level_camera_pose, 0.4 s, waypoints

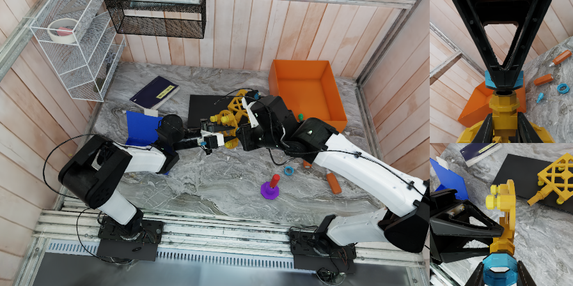R 90 639 425, -42 72 56, 89 21 41, 31. L 59 676 449, 98 -2 17, 15 67 -73, 22. Camera 894, 1 85 52, 100 -1 0
R523660356458572556589521541031 L515669362598498517515567427022

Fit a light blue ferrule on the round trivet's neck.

R523660356456571555589524540026 L515669362598498518515567427000
